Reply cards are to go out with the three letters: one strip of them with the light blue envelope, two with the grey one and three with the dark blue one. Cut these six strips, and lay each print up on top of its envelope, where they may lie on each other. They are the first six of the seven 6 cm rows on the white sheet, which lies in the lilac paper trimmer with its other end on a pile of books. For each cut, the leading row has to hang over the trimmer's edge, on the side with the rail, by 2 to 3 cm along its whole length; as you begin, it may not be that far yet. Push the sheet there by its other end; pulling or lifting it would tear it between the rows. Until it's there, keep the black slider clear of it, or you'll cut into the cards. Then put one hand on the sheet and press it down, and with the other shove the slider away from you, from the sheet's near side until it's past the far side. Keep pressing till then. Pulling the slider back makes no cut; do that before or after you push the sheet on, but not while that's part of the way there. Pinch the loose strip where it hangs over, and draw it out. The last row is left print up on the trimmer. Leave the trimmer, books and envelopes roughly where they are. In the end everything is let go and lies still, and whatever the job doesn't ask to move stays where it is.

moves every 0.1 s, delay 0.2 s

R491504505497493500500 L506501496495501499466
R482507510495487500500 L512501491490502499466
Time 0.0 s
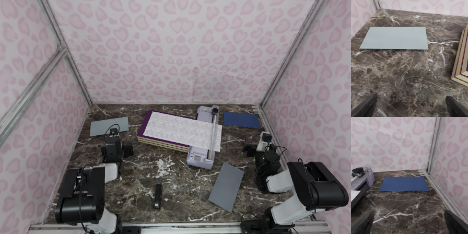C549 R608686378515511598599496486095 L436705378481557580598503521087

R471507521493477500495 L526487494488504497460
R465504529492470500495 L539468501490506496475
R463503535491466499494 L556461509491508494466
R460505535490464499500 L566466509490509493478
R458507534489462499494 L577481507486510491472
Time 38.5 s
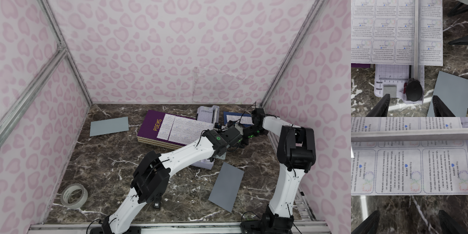C549 R582710389437577513522502597080 L552689362512586549597501476060

L500503500
L500503500
L500503499
L500503499
L500503499
L500502499
L500502500
L500502500
L500502499
L500502500
R499499501 L500505499
R497499501 L500507499
R494499501500501501500 L500513499
R491499502501501502500 L502516499
R490500502501501503500 L503518499
R490500501500500503500 L505519499
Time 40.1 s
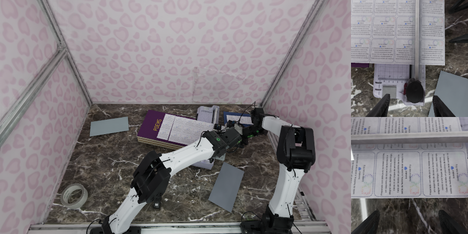C549 R580710390437576513522502597080 L551693361511587548597502476060

R492501499499500503500 L505517499
R493501498499500503500 L506514500
R495501498499500503500 L505509501
R496501497499500503500 L505505502
R497501497499500503500 L504503501
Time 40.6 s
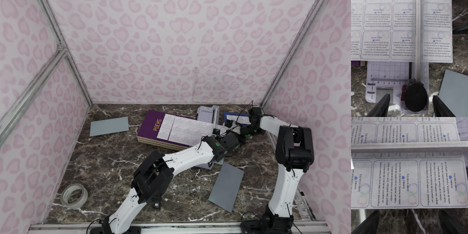C549 R578710391437576515523500597080 L552699361511587548597501475060

R497501496499500503500 L503502501
R497501496499500503500 L502503500
R498502496 L501503500
R499501497 L501503500
L500503500
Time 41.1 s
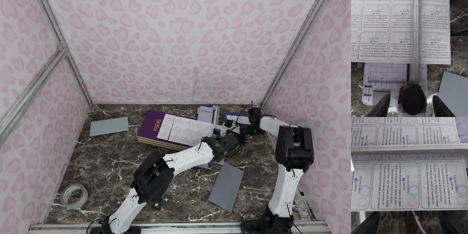C549 R577710391435575514523501597080 L552699361512586549597500475060

L500503500
L500502500
L500502500
hold
hold
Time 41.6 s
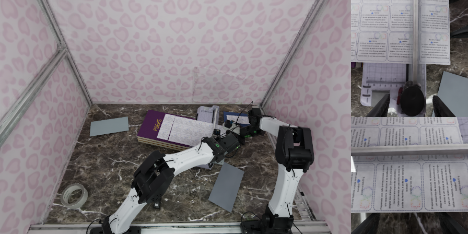C549 R577711390434574514523502597080 L553700361512586549597500476060

hold
hold
L499499500500500500466
L499499500500500500466
L499499500500500500482
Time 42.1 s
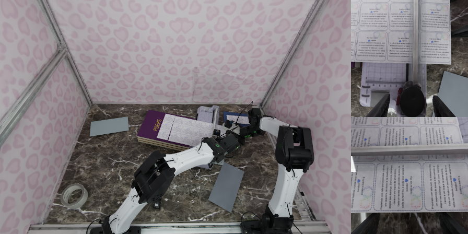C549 R577711390434574514523502597080 L552700361512586549597501476040

L500499500500500500490
L500499500500500500490
L500499500500500500490
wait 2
L500498500
L500496500
L500496500
L500496500
L500496500
L500496500
L500496500
L500496500
L500497500
L500497500
L500497500
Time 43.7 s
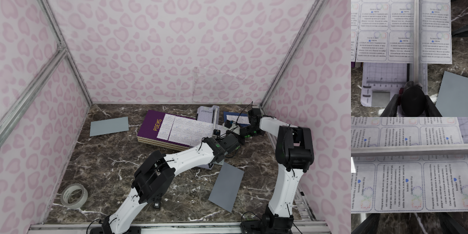C549 R577711390434574514523502597080 L552700361512587549597501476036

L500497501
L500497501
L500497501
L500497501
L500497501
L501496502
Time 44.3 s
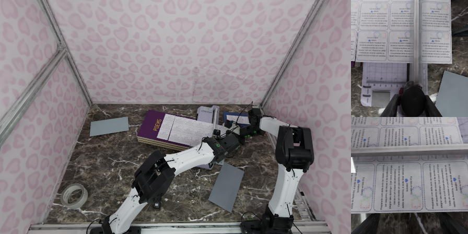C549 R577711390434574514523502597080 L552700361511587548597501476036

L501496502
L501496502
L501497502
L501498502
L501498502
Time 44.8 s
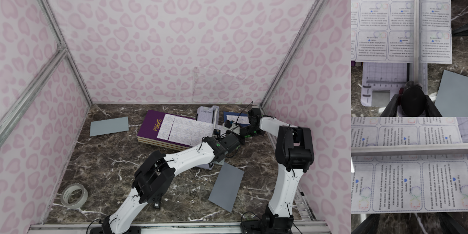C549 R577711390434574514523502597080 L552700360511587548597501476036

L501498502
L501498502
L501498502
R498499501 L501498502
R496499501 L501498502
R495498501500500501500 L501498502
R494498501 L501498502
R493497501500500503500 L501498502
R492496502500500503500 L501498502
R491496502500500503500 L501498502
R490496502501499503500 L501498502
R489496502501499503500 L501498502
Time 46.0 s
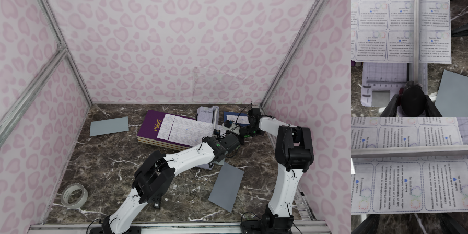C549 R576711390434574514523502597080 L552700360511587548597501476036

R490496503501499503500 L501498502
R490496503500500503500 L501498502
R490496503500500503500 L501498502
R491496503501500503500 L501498502
R492496503501500503500 L501498502
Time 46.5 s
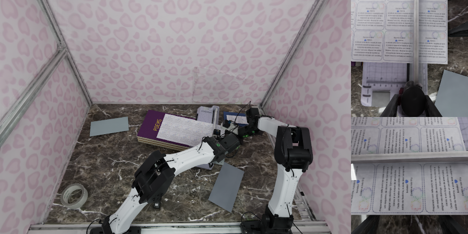C549 R574710390434574513522503597080 L552700360511587548597501476036

R494497503 L501498502
R494497502 L501498502
R494497502 L501498502
R494497501 L501498502
R495497501 L501498502
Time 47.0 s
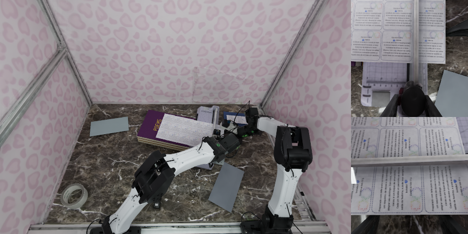C549 R574710391434574514523502597080 L552700360511587548597501476036

R497498501 L501499502
L501499502
L500499502
hold
hold
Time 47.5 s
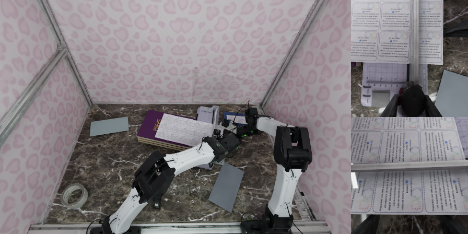C549 R572710391432572513522503597080 L552700360511587548597501476036

L500500502
L499501502
R499500501 L499502503
R498500501500499500500 L498503503
R497500501 L498503502
R497500502501498500500 L499504501
R497500503 L499504500
R497501503 L499504500
R498502502 L499504500
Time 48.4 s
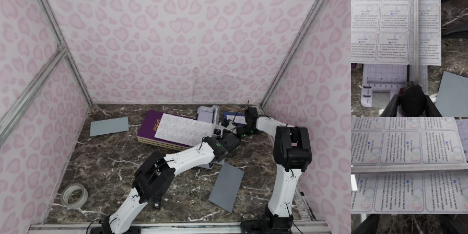C549 R572709391432572513522503598080 L553699361511586549597501475036

R498502502 L499504499
R499502502 L499504498
R499502502 L500504498
R499502502 L499502497
R499502501 L499501497
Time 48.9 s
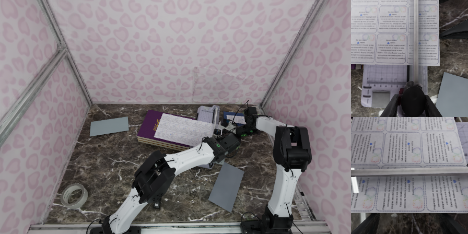C549 R571709391432572513521502598080 L553700362512586550597501475036

R500503500 L499501497
R500504499 L499501497
R500504499 L499501497
R500504499 L499501497
R500504499 L499501497
R500504499 L499501497
R500503499 L499501497
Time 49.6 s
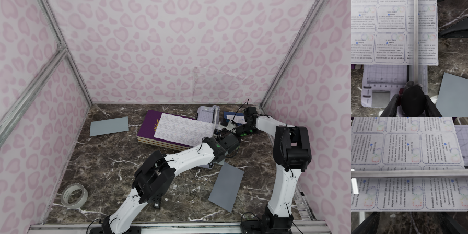C549 R571709391432572513521502598080 L553700362512586550597501475036

L499501497
L499501497
L499501497
R503500499 L499502497
R506500498 L499503497
R512500497 L499502497498500500520
R517499497 L499502497498500500520
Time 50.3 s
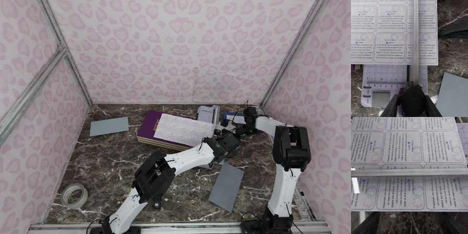C549 R571709391432572513520502598080 L553700361512586550597501475036

R518499496 L499502497498500500514
R517499496 L499504498
R511499496 L498506498
R506499496 L498506498
R505499497 L498506498
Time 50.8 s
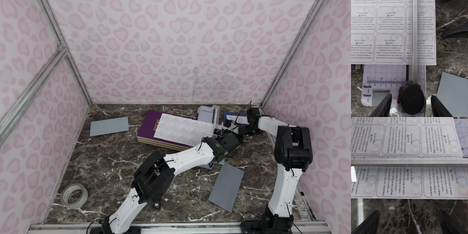C549 R575709391432572513520500598080 L553699361513586550597500475055

R505499497 L498505499
R505499497 L498505499
R505499497 L497505499
R505499498 L498505499
R503499499 L498505499
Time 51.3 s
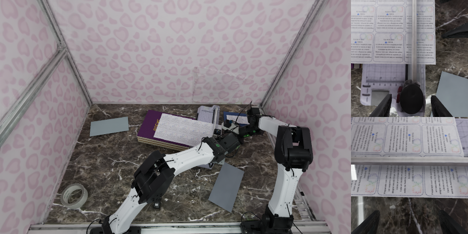C549 R575709391431572513519501598080 L553699361513586549597500475055

R501499499 L498505499
L499504500
L499504500
L499504500
L500504500
L500504500
L500503500
L500503500
L500503500
L500503500
L500503500
hold
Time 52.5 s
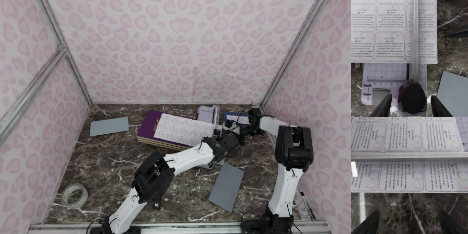C549 R576710390432572513520502598080 L553700361512587549597500475055

hold
hold
hold
L500490501501499498511
L499480503503499497511
L498468504504499494506
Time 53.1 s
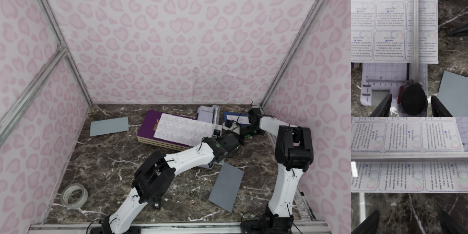C549 R576710390432572513520502598080 L553701361512587548597501475060

L498456505506499492500
L494450511506499491500
L491448516506500492500
L480461531504501495460
L473474544501504499460
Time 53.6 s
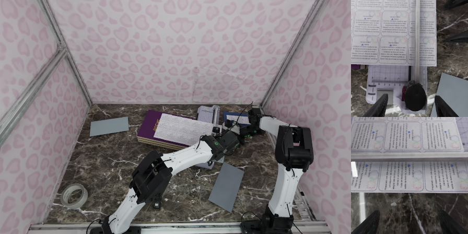C549 R576710390432572513520502598080 L551694363515585551597497477065

L460481558500506501460
L452486567499508502473
L441495569498511504484
L435502568497513505500
L431501560498515504500
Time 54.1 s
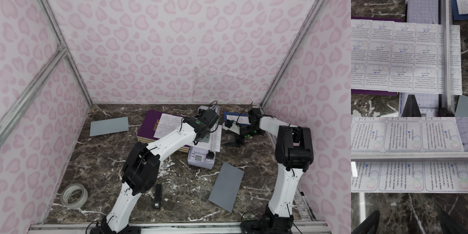C549 R576710390432572513520502598080 L532689388513585551598498478000

L432495555500516502500
L436498545500510501500
L441502540500504500500
L459514526497501501500
L475523515494501501500
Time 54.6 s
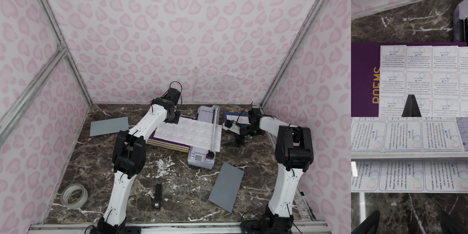C549 R576710390432572512520502598080 L498692412511588547597502475000

L491517506495502501500
L502508501497503500500
L506496501500503499500
L506489503503502498500
L507489504503502498500
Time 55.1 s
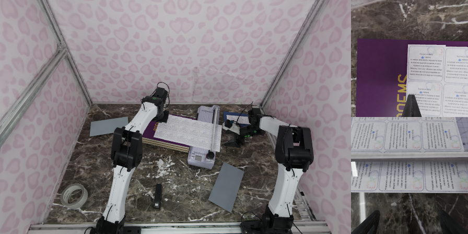C549 R576709390432572513520502598080 L488702415507592539597503477000

L507490503503502498500
L507490503503503498500
L507490503503502498500
L506490504503502498500
L505490504503501498500
L504491504503501499500
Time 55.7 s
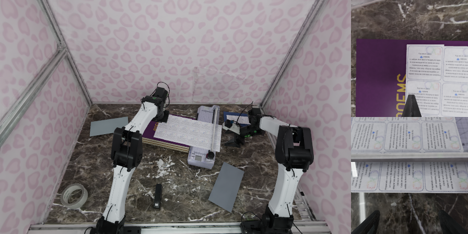C549 R576709390432572513520502598080 L489702415508592539597502477000

L503492503
L502493503
L502494502
L502495501
L501498499
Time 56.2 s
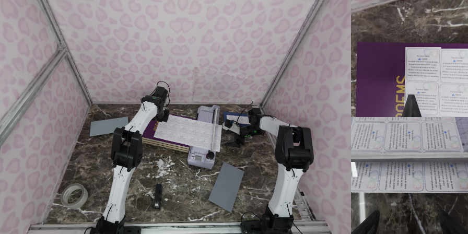C549 R576709390432572513520502598080 L490700416509591541597501476000

hold
hold
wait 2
L495502501501500500540
L492506502501500500540
L491514497498500501527
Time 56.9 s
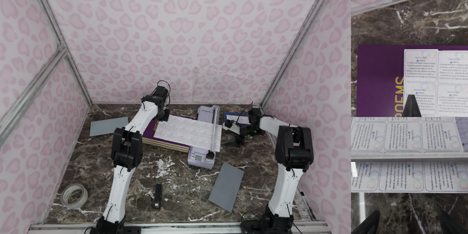C549 R576709390432572513520502598080 L490700416509590542597502475026

L492520493495500501500
L493520491493500501500
L493521490492500502500
L492524487491500502500
L491530484489499503500
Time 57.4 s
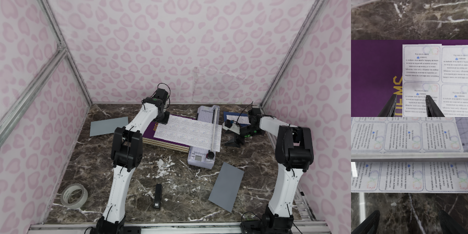C549 R576709390432572513520502598080 L490703415509591540597502474041

L490538479486499503500
L489546473483499504500
L490543476484499504500
L491538481486499503500
L492534484488499503500
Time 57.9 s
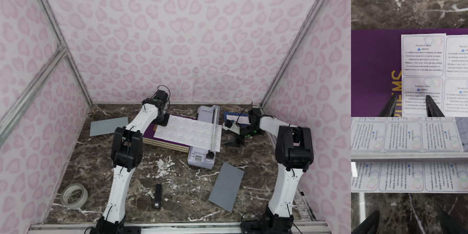C549 R576709390432572513520502598080 L489707412507594534596502474041

L492534484488499503500
L492534484488499503500
L492533484488499503500
L492533485489499502500
L492532486489499502500
L492532486490499503500
L492531486490499503500
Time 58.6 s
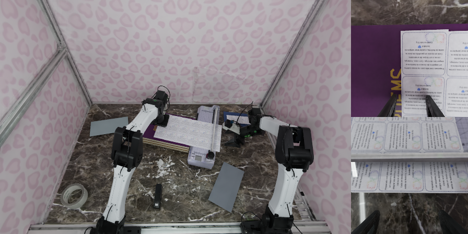C549 R576709390432572513520502598080 L489707412508594534596501474041

L493532485490499503500
L493532485490499503500
L499532483489500500500
L505532481487501496500
L510532480487501495495
L515532479487502495495
L514531479488501497494
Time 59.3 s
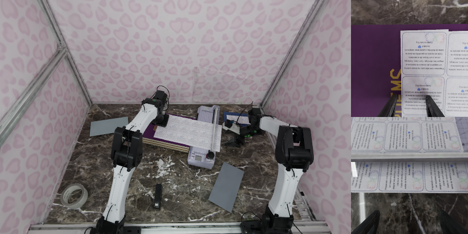C549 R576709390432572513520502598080 L489707411511594532596498474039

L515531479489501499500
L515531479489501499500
L515531479489502500500
L514531479489502500500
L514531479489502499500
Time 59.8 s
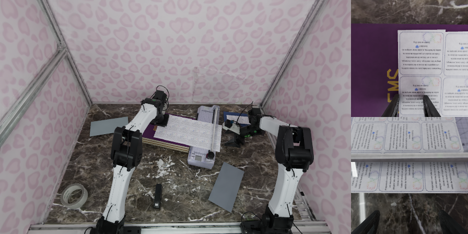C549 R576709390432572513520502598080 L490707411512594532597496475034

L513531479489502499500
L512531480489502499500
L512531480489502499500
L512531480489502499500
L512531480489502499500
L512531480489502499500
R501493497500500501500 L505521487493501500500
R502487493500500503500 L498511495497500501500
R503473488502501507500 L500489500502500499500
R505461483505502511500 L502467504507500498500
R500455477509504515500 L503455506510500497500
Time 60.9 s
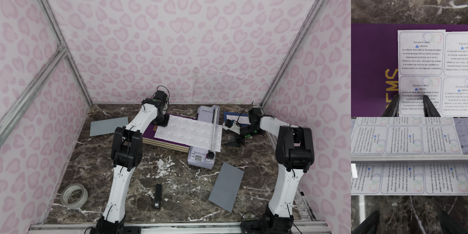C549 R576707389430570514520501598080 L490707411512594532597496475034

R493453473513504519500 L503444507513500496500
R481457468516505522496 L512441507514500494466
R475459468518506523500 L520443506514499493466
R467469467516508522491 L542456502511498490487
R460475469515509520493 L562468499509497487500
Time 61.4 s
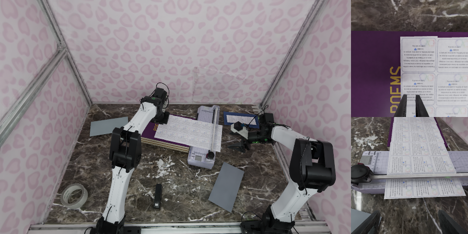C549 R573692373419552526527494596077 L491698411514592537597496475000

R453488478509508517500 L583472493508496483500
R453497488504508514500 L596473491508495479500
R462505505500508509490 L600476486506494477500
R469511513498508506490 L600478483504493476500
R480514517497507503495 L590483482504495478500
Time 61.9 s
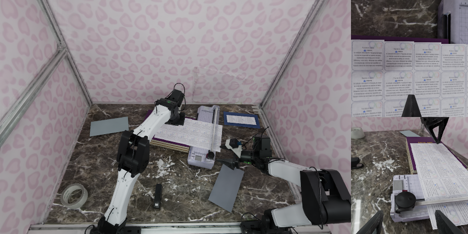C549 R554692356412535532532495595066 L521694404527588539595483475000

R487519512495506501500 L580487481503498481500
R495512510497505500500 L559499487502499487500
R498507509499504500500 L542511493501500492500
R500505509500504500500 L524522502500499497500
R501505508500504499500 L514525506500499499500
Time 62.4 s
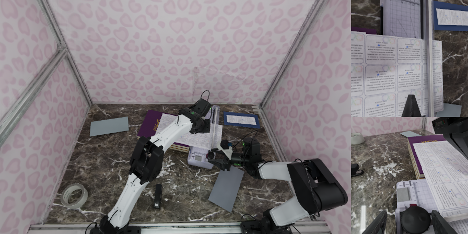C549 R548696357412534532534502594061 L550695392540583538591468474000

R501506507500503499500 L505520507499498500500
R501506507500503499500 L502513504499498500500
R500506506 L500507502499498500500
R500503504 L498508500499499501500
R500500503 L494518495496499504500
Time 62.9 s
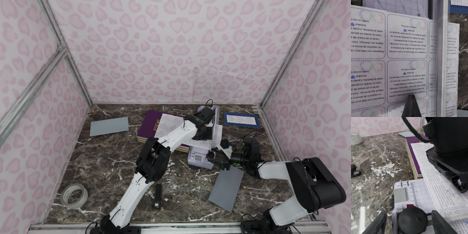C549 R548697359412534534536502593061 L551706390537587533592470476000

L489528490493499507500
L473556473483499515500
L458584455474499524500
L450595445470499528500
L441606435465499532500
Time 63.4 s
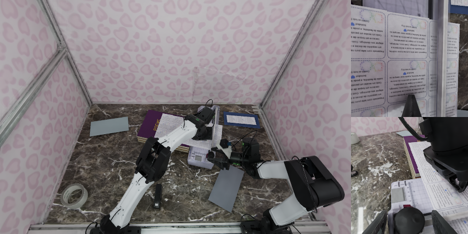C549 R548697359413534535537501593061 L551706390537587532592470476000

L441605435465499532500
L442604436466499531500
L442602437466499531500
L442602437466499531500
L442602437466499531500
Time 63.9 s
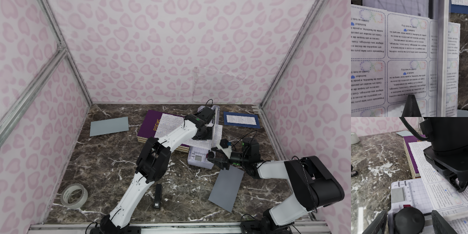C549 R548697359413534535537501593061 L551706390537587532592470476000

L442602437466499531500
L443602437467499531500
L442602437467499530500
R500500499500500500471 L442602437467499530500
R500501499500500500472 L443602437467499531500
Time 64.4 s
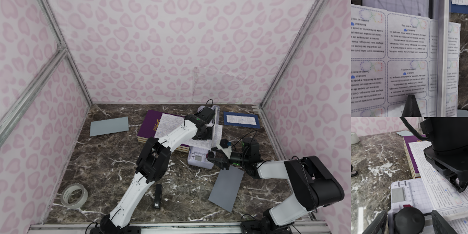C549 R548697359413534535537501593061 L551706390537587532592470476000

R501502503499499500485 L443602437466499531500
R502503508498499500495 L442602437466499531500
R506504527496498500495 L442602437466499531500
R509505543495498500495 L442602437467499530500
R512505560494498500505 L443602437467499531500
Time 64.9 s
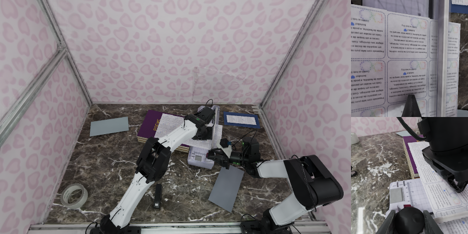C549 R550697365413534535537501593038 L551706390537587532592470476000

R514506565494498500500 L442602437467499531500
R516506569493499500500 L443602437466499531500
R516507569493499500500 L442602437466499531500
R516507568493499500500 L442602437467499531500
R515508568492499500500 L443602437467499530500
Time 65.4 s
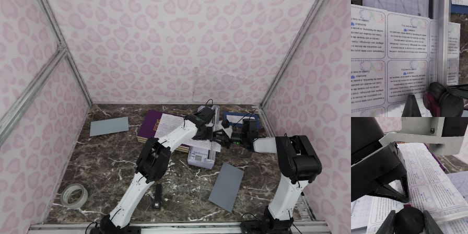C549 R556697394413534535537501593038 L551706390536587532592470476000

R515507566493499500500 L442602437467499530500
R514506563494500500500 L443602437467499530500
R510505547496500500500 L443602437467499531500
R506504534499500500500 L443602437466499531500
R501501514501500499500 L442602437466499531500
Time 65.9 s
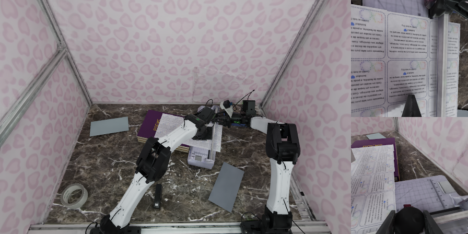C549 R563697424413534535537501593038 L551706390537587532592470476000

R498499503504500499500 L442602437467499531500
R493496477505501499500 L443602437467499530500
R487494456507501499500 L442602437467499530500
R481495430506501497500 L443602437467499530500
R479494420506502497500 L443602437467499531500
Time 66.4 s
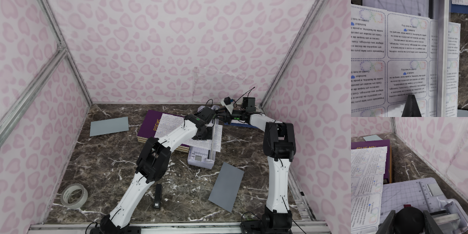C549 R563697421412532535537501593038 L551706390537587532592470476000

R477495414506502497500 L442602437466499531500
R477495412505502498500 L442602437466499531500
R476497414504502498500 L443602437466499531500
R476498414502502499500 L443602437467499531500
R482499431501501499500 L443602437467499530500
